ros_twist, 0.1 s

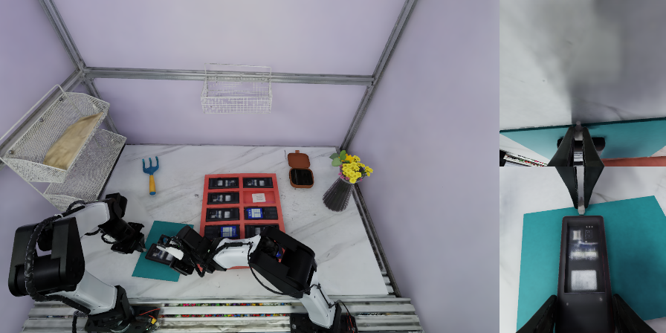R 187 184 21, 15 68 -72, 97 -22 -1, 55. L 214 320 19, -7 -25 -97, 98 -22 -1, 9. Camera -98 -54 862, 65 0 -76, 3 -100 3

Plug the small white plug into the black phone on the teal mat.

right_twist: {linear: {x: 0.000, y: 0.000, z: 0.000}, angular: {x: 0.00, y: 0.00, z: 0.00}}
right_gripper: {position: 0.040}
left_twist: {linear: {x: 0.006, y: 0.001, z: 0.003}, angular: {x: 0.00, y: 0.00, z: 0.00}}
left_gripper: {position: 0.000}
